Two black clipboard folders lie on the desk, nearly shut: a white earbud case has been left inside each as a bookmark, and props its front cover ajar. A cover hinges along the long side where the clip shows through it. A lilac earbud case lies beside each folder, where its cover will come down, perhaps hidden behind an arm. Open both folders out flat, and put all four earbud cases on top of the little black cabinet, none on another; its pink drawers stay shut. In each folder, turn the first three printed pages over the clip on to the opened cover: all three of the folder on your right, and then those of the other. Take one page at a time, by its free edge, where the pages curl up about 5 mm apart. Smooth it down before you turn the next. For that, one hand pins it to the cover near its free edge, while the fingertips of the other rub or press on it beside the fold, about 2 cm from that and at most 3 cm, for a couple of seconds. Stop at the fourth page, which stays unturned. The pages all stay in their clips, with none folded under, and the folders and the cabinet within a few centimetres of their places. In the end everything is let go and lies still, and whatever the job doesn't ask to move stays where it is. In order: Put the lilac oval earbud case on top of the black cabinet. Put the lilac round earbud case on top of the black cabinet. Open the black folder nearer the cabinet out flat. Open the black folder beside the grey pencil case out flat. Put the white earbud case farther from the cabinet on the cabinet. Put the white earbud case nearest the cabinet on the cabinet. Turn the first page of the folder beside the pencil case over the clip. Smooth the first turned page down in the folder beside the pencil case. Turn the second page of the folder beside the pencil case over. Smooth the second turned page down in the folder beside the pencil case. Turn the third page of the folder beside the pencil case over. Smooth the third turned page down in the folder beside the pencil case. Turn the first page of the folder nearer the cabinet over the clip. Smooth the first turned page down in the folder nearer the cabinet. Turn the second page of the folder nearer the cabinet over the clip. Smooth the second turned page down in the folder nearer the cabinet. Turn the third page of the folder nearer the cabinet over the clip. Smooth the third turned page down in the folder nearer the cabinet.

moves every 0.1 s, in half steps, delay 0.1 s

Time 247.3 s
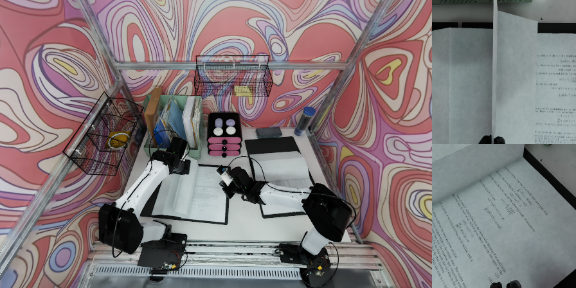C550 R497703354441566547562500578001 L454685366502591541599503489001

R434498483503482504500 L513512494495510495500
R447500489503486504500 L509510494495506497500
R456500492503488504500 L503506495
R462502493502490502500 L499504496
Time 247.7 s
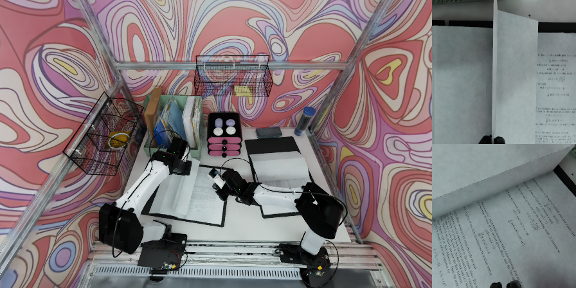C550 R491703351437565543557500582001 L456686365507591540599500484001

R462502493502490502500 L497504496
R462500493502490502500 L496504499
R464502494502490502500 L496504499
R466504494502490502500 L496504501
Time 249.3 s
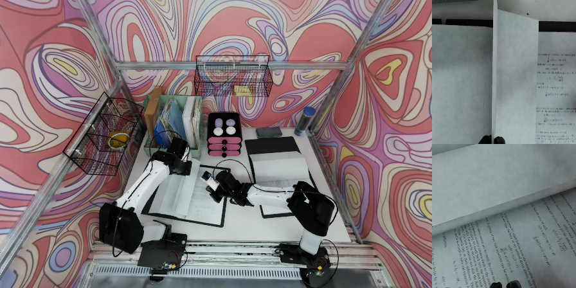C550 R483703349433564539550500586001 L456687365507592539599499484001

hold
hold
L493500495
L487502494
L484502491500498500500
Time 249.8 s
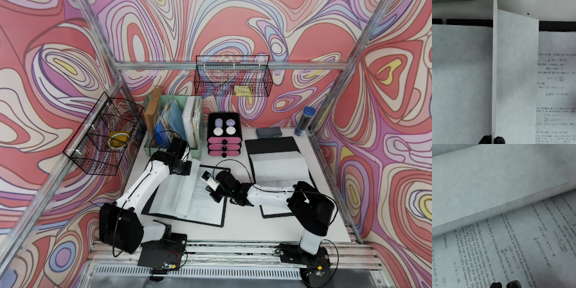C550 R483703349433563539550500586001 L455687365507592539599499484001

L484502489
L485500486
L485498486502500500500
L490498488
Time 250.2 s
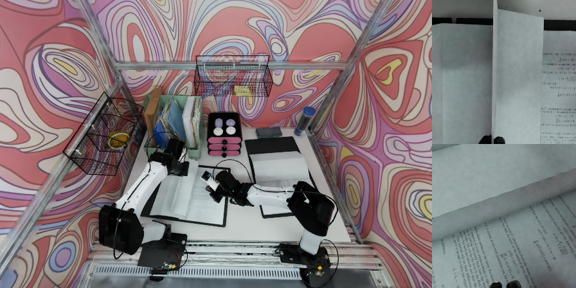C550 R483703349433563539550500586001 L452688364505592539599500487001

L496498491
L501498492
L501498494
L503496493
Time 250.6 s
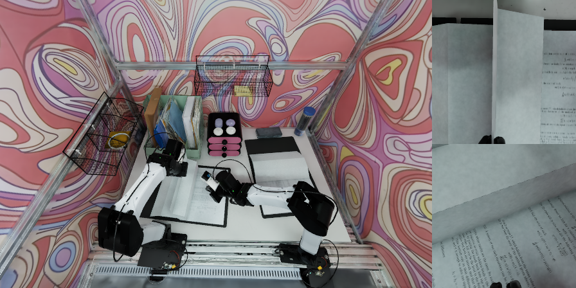C550 R483703349433563539550500586001 L451688364505592539599500488001

L503496495
L504496497
L504498499
hold
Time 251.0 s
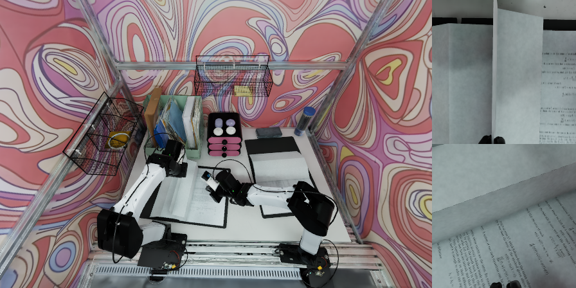C550 R483703349433563539550500586001 L451687363505592539599500488001

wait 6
L477512508500502498540
L454524514500500498540
L433534522502500498530
L429530537508502497505
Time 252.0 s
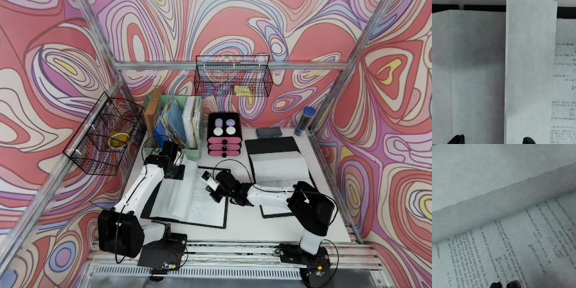C550 R483703349433563539550500586001 L446691361505594534599499488040

L434528548513504496500
L454516551516506497500
L455518553518508501500
L449524554519508505500
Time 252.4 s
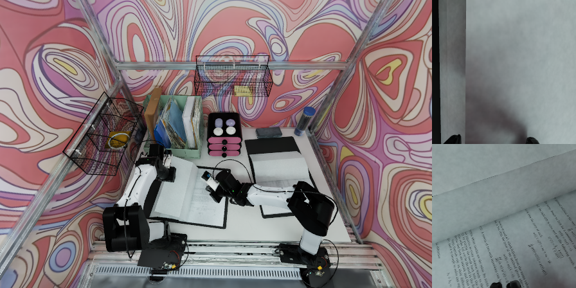C550 R483703349433563539550500586001 L435698361507595531599496489043

L439530554518504509500
R476504504 L436544550517502517500
R452508506 L440550551521504525500
R453504508 L454534547521502525500
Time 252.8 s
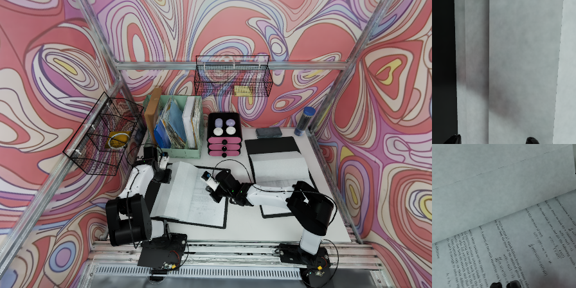C550 R481704349433564538550500587001 L428706363506595531599498487043

R438498507 L466526547520500521500
R431498510 L476518549521498517500
R413502516 L485530543519498513500
R441504509 L487522539516496509500
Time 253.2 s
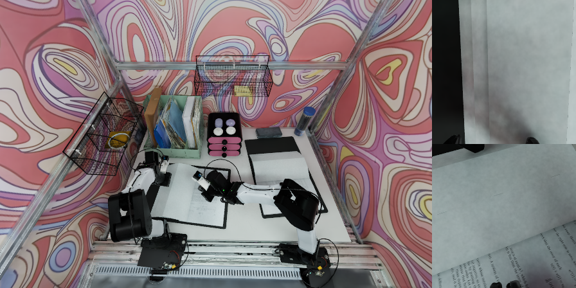C550 R471706351432563538548500588001 L425713364500594533599505485043

R452516506 L492514534516496507500
R461522507 L492506534518496507500
R455524510 L492506532518496507500
R462522503 L491502530515496505500
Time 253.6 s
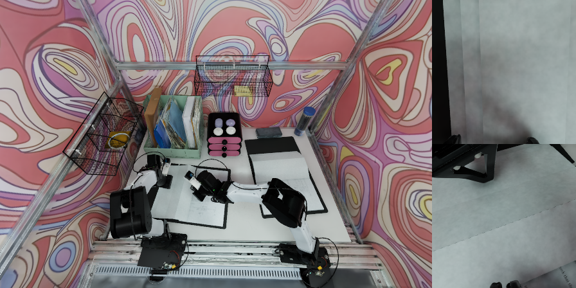C550 R462708352432563538548500588001 L426718364500594534599506484043

R480520500 L491504528513494506500
R490518502 L494510521511494506500
R494518503 L495514515509494506500
R494518503 L494518511507494505500
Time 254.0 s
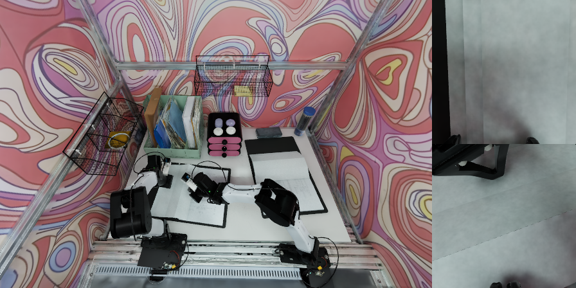C550 R459713352433564537548500587001 L426718366499592539598508484043

R494514503 L495520505503494504500
R496512501 L494520503501494504500
R498514500 L494520499498494502500
R498518500 L493520497496494503500
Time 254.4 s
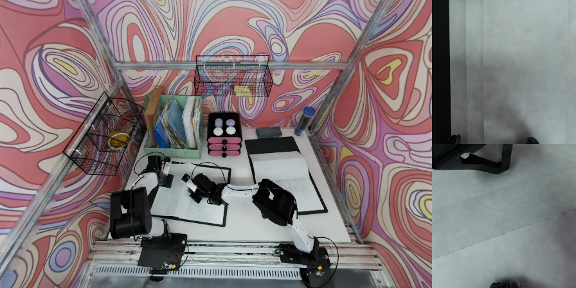C550 R458715353433564537549500587001 L426718367499591541598508484043

R502520500 L493520495496494503500
R504520497 L493520495496494503500
R504520497 L493520495496494503500
R503520495 L493520495496494503500
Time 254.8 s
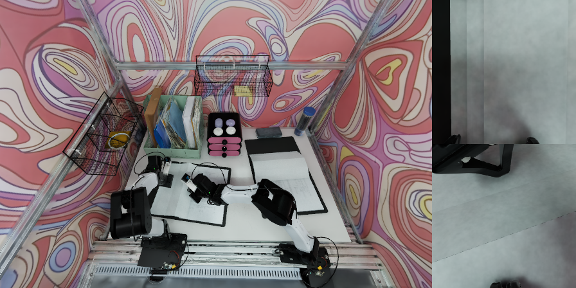C550 R458715353432562538549500587001 L426718367499591542598509484043

R503520495 L493520493494494503500
R503520495 L493520493494494503500
R505520495 L495520493494494503500
R505520495 L495520493494494503500
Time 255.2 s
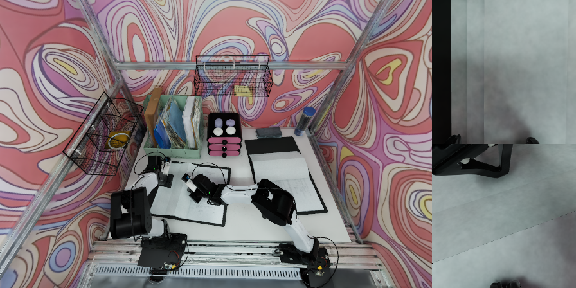C550 R457715354432562539550500587001 L426718368498590543598509484043

R507520493 L496520491494494501500
R507520493 L496520491494494501500
R507518493497498494500 L498520490494496501500
R507518493497498494500 L498520490492496501500
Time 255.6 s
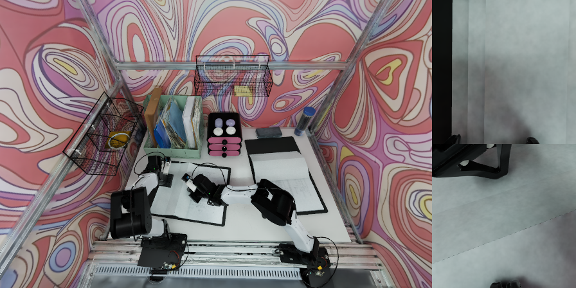C550 R457715354432561540550500586001 L425718368498590543598509485043

R507518493497498494500 L498520490492496501500
R507518493497498494500 L498520490492496501500
R507518493497498494500 L498520490492496501500
R507518493497498494500 L498520490492496501500
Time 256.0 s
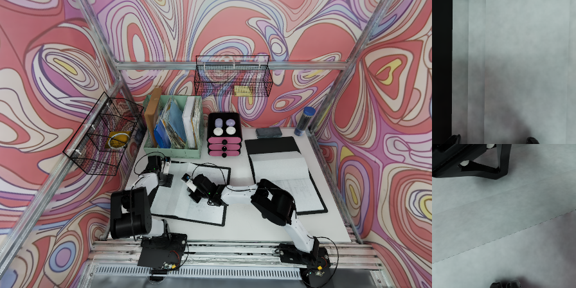C550 R457715354431561540550500586001 L425718368498590543598509485043

R507518493497498494500 L498520490492496501500
R507518493497498494500 L498520490492496501500
R507518493497498492500 L498520490492496501500
R507518493497498492500 L498520490492496501500
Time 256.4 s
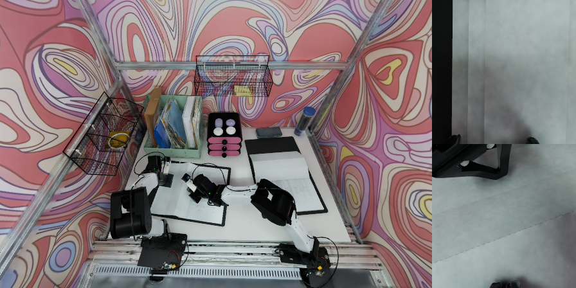C550 R457715354431560540551500586001 L425718368498590543598509485043

R507518493497498492500 L498520490492496501500
R507518493497498492500 L498520490492496501500
R507518493497498492500 L498520490492496501500
R507518493497498492500 L498520490492496501500
R507518493497498492500 L498520490492496501500
R507518493497498492500 L498520490492496501500
R507518493497498492500 L498520490492496501500
R507518493497498494500 L498520490492496501500
R507518493497498492500 L498520490492496501500
R507518493497498492500 L498520490492496501500
R507518493497498492500 L498520490492496501500
R507518493497498494500 L498520490492496501500
R507518493497498494500 L498520490492496501500
R507500493497498492518 L498520490492496501500
R507480493497498492518 L498520490492496501500
R510452486495496495511 L498520490492496501500
R510422476495492497500 L498520490492496501500
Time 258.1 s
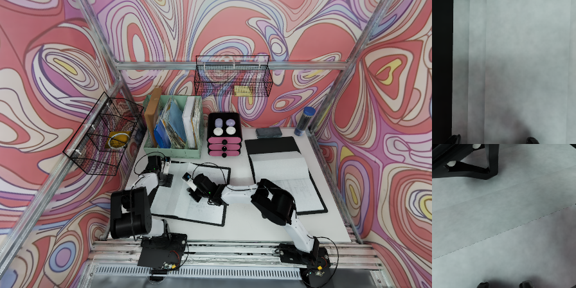C550 R458715355434562542553498585018 L425718368498590543598510485043

R510406476496492499500 L498520490492496501500
R527394471501494504500 L498520490492496501500
R542382472506496513500 L498520490492496501500
R552378470509498519500 L498520490492496501500
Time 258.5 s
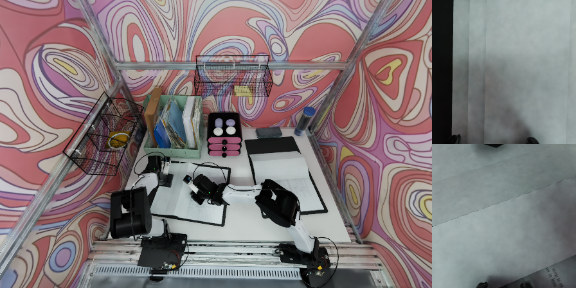C550 R464715350439571536551499586019 L425718368498590543598510485043

R552382472512498520500 L498510490492496501500
R550390473512498522500 L498500490492496501500
R548396473512498522500 L498490490492496501500
R548396473514498524500 L499468492494496501500
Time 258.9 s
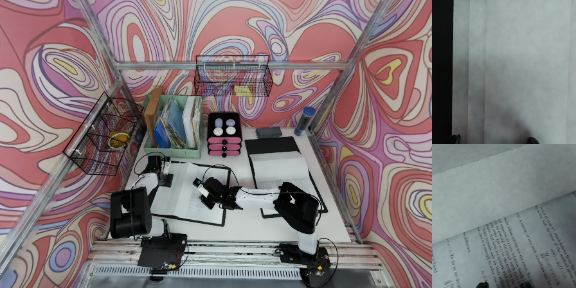C550 R477711342441573535551500586019 L425718368498590543598509485043

R544392476515498526500 L499448492
R544394476515498528500 L496430501
R541396478515498528500 L495414505507496503500
R537402481515498526500 L495412505511496504500
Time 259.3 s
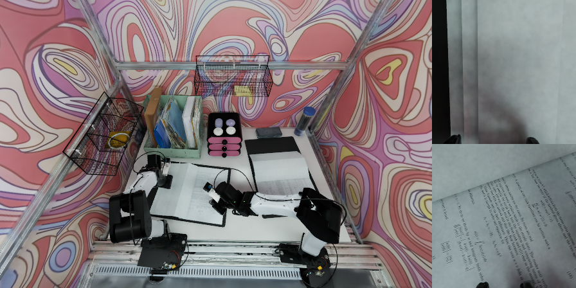C550 R489708335441573535551500586019 L426714363498594535599508485043

R528408485514498524500 L498422498511496504500
R521414490514498524500 L498434498511496502500
R513422494512498520500 L497444505511496502500
R511428496511498518500 L496450509511496502500
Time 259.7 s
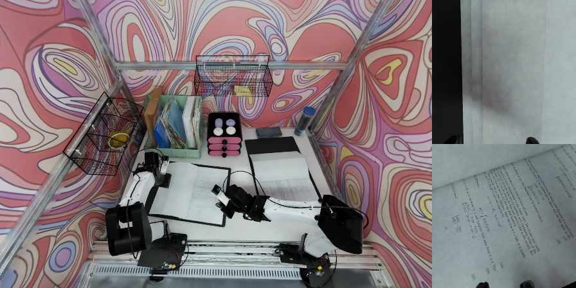C550 R497704331439570536551500586019 L426706360498594535599508485043

R506430499511498518500 L494452513513496504500
R506432499511498518500 L493452516515496503500
R504434499511498518500 L493452519517496503500
R502432500511498518500 L493452519517496503500
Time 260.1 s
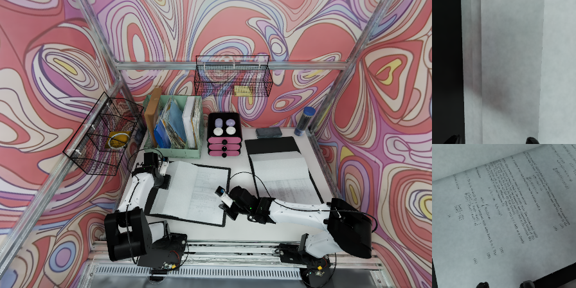C550 R500703329439570536551500586019 L427705357498594533599507485043

R502432500512498520500 L492452522517496503500
R502432500512498520500 L492450522517496503500
R498436502511498518500 L492454526517496503500
R491436508511498518500 L493458528517498505500
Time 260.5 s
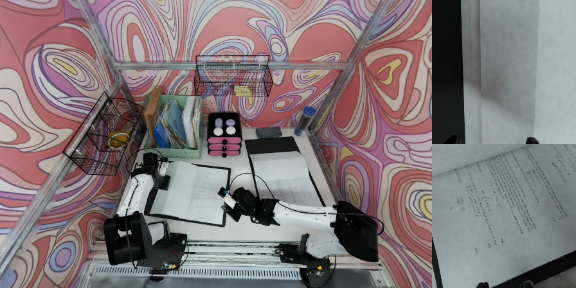C550 R503702327439570536551500586019 L427703355498595533599507485043

R487438508511498518500 L491462530517498505500
R485436509511498518500 L492462532517496503500
R486436511512498520500 L492462532519496505500
R486436511512498520500 L490462534519496505500
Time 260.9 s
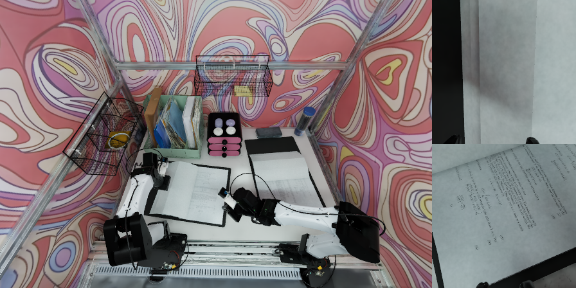C550 R503702327439570536551500586019 L427702355498594533599507485043

R486440511511498518500 L491466530517496503500
R487454508511498514500 L492476526513498502500
R489474508506498509500 L495488517508498501500
R493484505503500506500 L497496509
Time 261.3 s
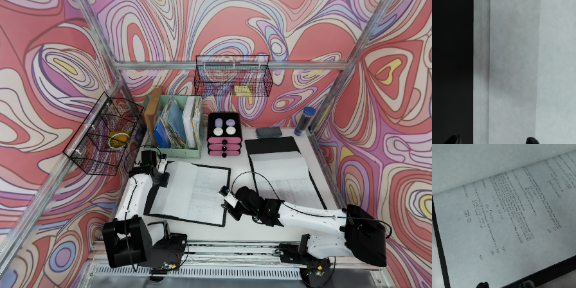C550 R502696327434565538550500587019 L426698358497592538599509486043

R495490505
R496492503
R496494503
R496494503
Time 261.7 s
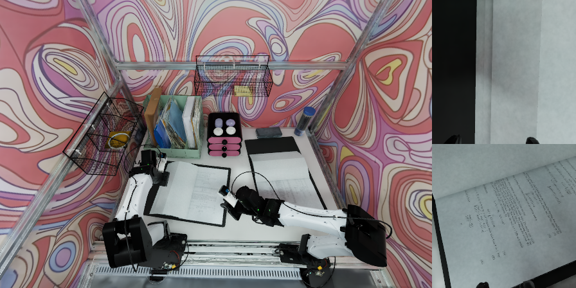C550 R501695327433563538549500587019 L426698359497592540599510486043

hold
hold
hold
hold
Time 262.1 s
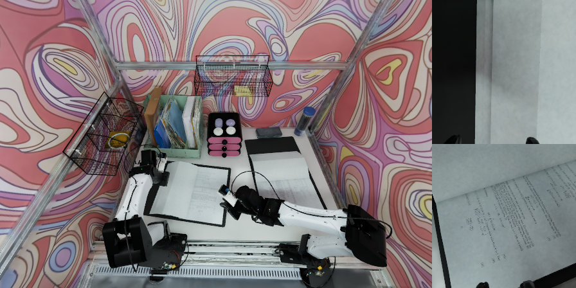C550 R501694328432563538549500587019 L426698359497592540599510486043

hold
hold
hold
hold
